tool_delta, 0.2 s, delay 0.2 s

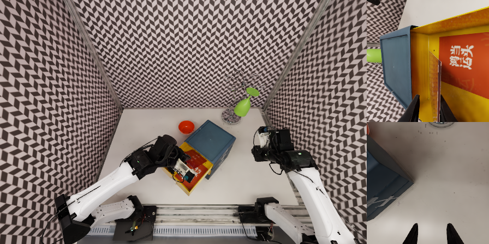R 341 657 345, -5 83 56, 100 1 8, 30. L 8 639 297, 67 67 32, -48 72 -51, 21. Camera 889, -1 78 63, 100 2 0

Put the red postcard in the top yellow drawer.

R500500500500500500500 L496530519459501490525
